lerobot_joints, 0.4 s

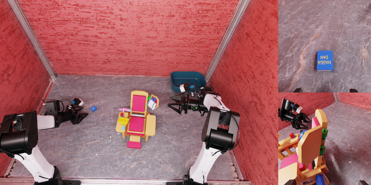R joints -16 112 80 -55 -79 -67, 393 -242 172, 28 94 -20, 88 -33 -34, 65. L joints 12 104 42 15 46 40, 400 265 42, 61 -60 -51, -72 -69 -5, 49. Camera -117 -55 872, 63 -1 -78, 1 -100 2
{"right_j1.pos": -15.7, "right_j2.pos": 112.2, "right_j3.pos": 79.9, "right_j4.pos": -54.9, "right_j5.pos": -79.3, "right_j6.pos": -66.6, "right_grip.pos": 73, "left_j1.pos": 12.3, "left_j2.pos": 104.3, "left_j3.pos": 42.4, "left_j4.pos": 15.1, "left_j5.pos": 45.7, "left_j6.pos": 40.3, "left_grip.pos": 56}

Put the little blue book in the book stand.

{"right_j1.pos": -15.7, "right_j2.pos": 112.2, "right_j3.pos": 79.9, "right_j4.pos": -54.9, "right_j5.pos": -79.3, "right_j6.pos": -66.6, "right_grip.pos": 75, "left_j1.pos": 10.9, "left_j2.pos": 107.4, "left_j3.pos": 44.5, "left_j4.pos": 16.9, "left_j5.pos": 45.5, "left_j6.pos": 37.4, "left_grip.pos": 56}
